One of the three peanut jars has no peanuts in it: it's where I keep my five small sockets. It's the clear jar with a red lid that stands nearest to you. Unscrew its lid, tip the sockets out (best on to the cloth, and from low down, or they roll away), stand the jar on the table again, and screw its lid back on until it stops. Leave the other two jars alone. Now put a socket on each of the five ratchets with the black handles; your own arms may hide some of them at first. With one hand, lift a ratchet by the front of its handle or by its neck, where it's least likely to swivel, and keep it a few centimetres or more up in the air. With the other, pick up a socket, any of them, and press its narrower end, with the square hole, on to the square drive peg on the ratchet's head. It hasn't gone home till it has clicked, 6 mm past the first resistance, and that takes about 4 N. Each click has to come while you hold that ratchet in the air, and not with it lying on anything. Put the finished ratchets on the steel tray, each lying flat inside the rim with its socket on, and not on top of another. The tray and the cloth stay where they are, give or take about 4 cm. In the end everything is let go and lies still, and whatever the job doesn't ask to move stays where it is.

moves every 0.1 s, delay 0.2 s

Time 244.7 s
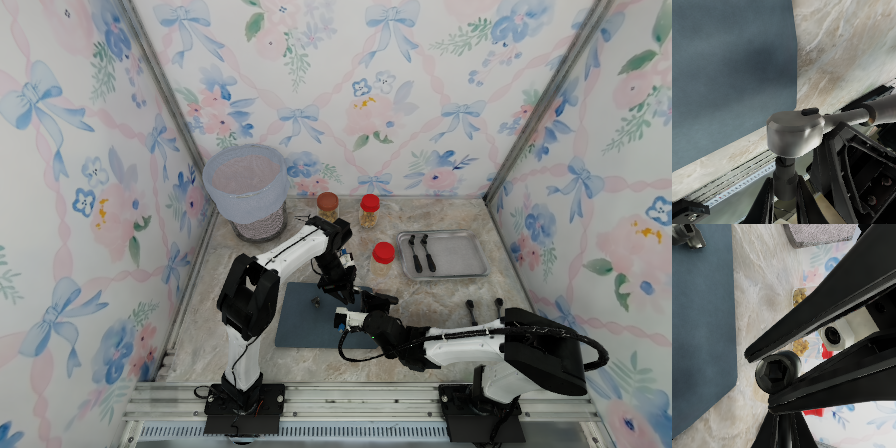C551 R523696343471536589505408539010 L513694334542580458587451493015

L500498506
L501499505503501499490
L501500504
L501500502
hold
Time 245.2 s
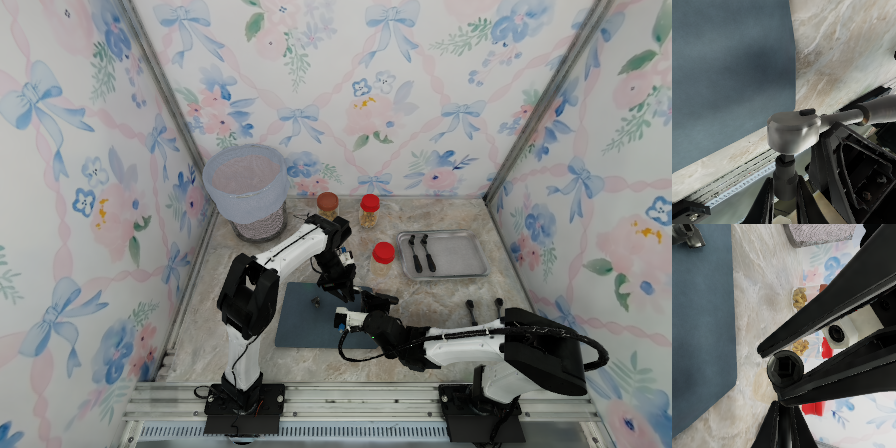C551 R524696343472536589505408539010 L513693335543580459586450493015

hold
hold
L501501501
L501502502
L501502502
L501502503
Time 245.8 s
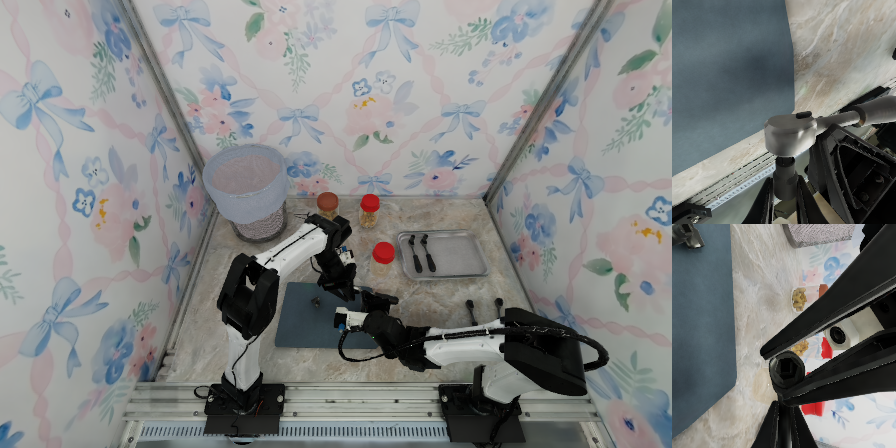C551 R524696343472536589505408539010 L513693335543581460586449492015

L501502503
L501502503
L501502503
L501502504
L503503509503500499490
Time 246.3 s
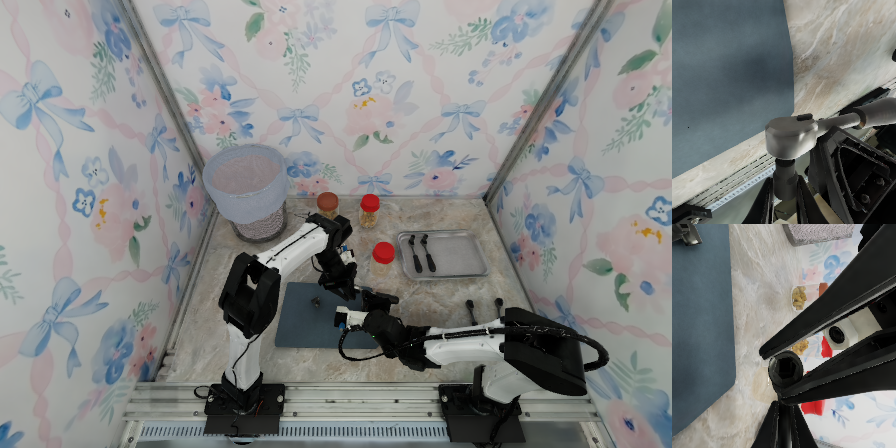C551 R524696344472536589505408539010 L514694336543581460586450492015

L505504514506499498490
L506504518508499497490
L507504522510499496490
L507504521510499497490
L507503522510498497490
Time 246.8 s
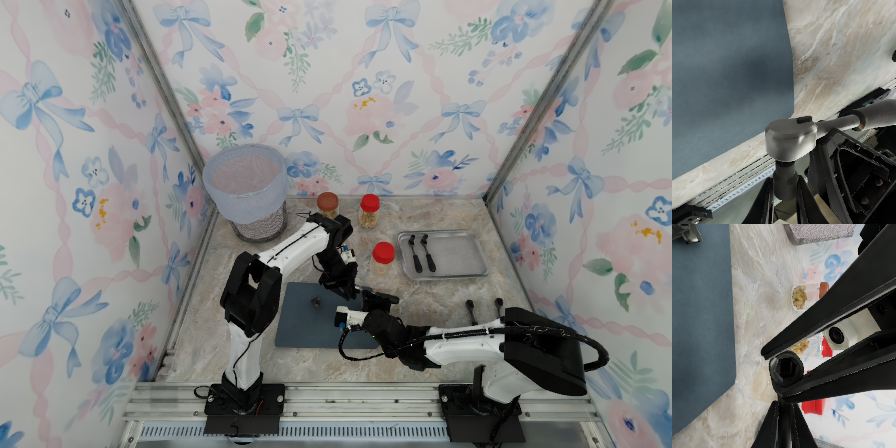C551 R524696344473536589505408539010 L514694337543581460586449491015

R498501498 L508503525511498496490
R498501498 L509504527512498496490
R498501498 L509504528513498496490
R498501498 L509504530514498495490
R498501498 L510505533515498495490
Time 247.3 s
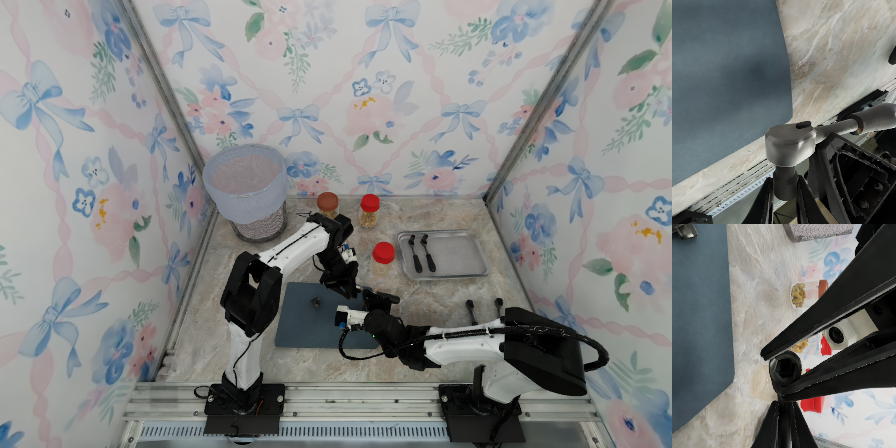C551 R525696344474536590505408539010 L515694338544581461585448490015

R497501498 L511505535516498495490
R496501497 L510505534516498495490
R496501497 L509505534515498495490
R495501496 L509505533515497496490
R495501496 L509505533515497496490
